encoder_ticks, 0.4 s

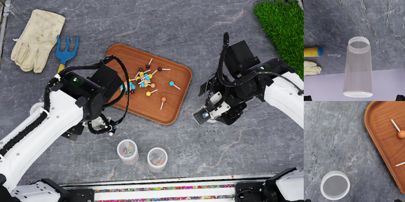R joints 24 86 62 -55 -17 -101, 246 -138 107, 4 35 -94, 81 54 23, 82. L joints -34 82 63 -77 -31 72, 223 261 142, 20 49 -85, -94 32 -4, 82. Camera -17 46 864, 35 -2 -94, -4 -100 1
2327,3030,2749,1423,1850,904,82,1664,2985,2760,1171,1692,2870,82

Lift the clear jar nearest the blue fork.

2299,2985,2709,1514,1696,956,82,1567,2968,2839,1078,1878,2756,82
